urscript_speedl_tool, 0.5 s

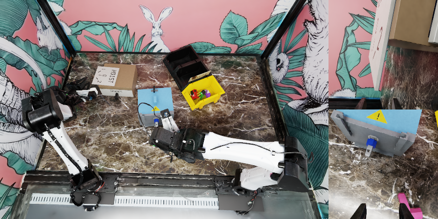R 23 718 267, -17 81 56, 93 -5 36, 35. L -403 800 588, 39 14 91, 15 97 -21, 30. Camera 875, 0 88 47, 100 0 0

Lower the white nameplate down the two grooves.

speedl(in_tool([0.000, 0.000, 0.000, 0.00, 0.00, 0.00]), a=5) # right
rq_move(158) # right
speedl(in_tool([0.006, 0.021, 0.016, 0.07, 0.16, 0.19]), a=5) # left
rq_move(157) # left
